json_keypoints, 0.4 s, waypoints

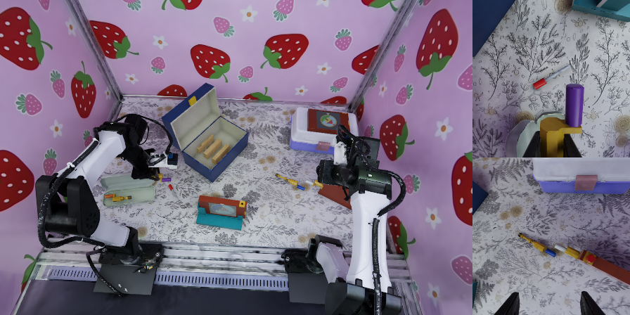R 225 -314 231, 60 9 -80, -1 -99 -12, 52. L 237 245 133, 1 -25 -97, -100 -9 2, 18. Camera -194 -42 911, 56 1 -83, 4 -100 1
{"right": {"points": [153.4, -325.8, 327.2, 225.2, -278.6, 236.0, 224.6, -350.2, 227.0]}, "left": {"points": [236.7, 275.4, 248.9, 218.6, 243.2, 133.2, 256.3, 246.6, 132.5]}}

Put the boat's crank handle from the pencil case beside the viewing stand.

{"right": {"points": [153.4, -325.8, 327.2, 225.2, -278.5, 236.0, 224.6, -350.4, 227.0]}, "left": {"points": [257.6, 114.4, 268.5, 245.0, 88.2, 151.7, 264.9, 87.0, 151.5]}}
